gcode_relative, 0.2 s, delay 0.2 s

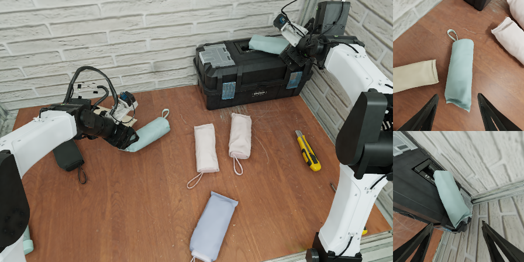R 581 -447 263, 86 -13 -50, 27 -70 66, 88. L 474 108 94, 37 -44 -82, -76 -65 0, 71. Camera -41 -1 701, 61 -13 -78, -21 -98 0

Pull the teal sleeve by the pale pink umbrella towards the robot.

T1 G91 G1 X0.0 Y0.0 Z0.0 A-0.1 B-0.2 C-0.1 S88.2
T2 G91 G1 X4.5 Y-4.1 Z0.0 A-0.1 B-0.1 C-0.7 S71.6
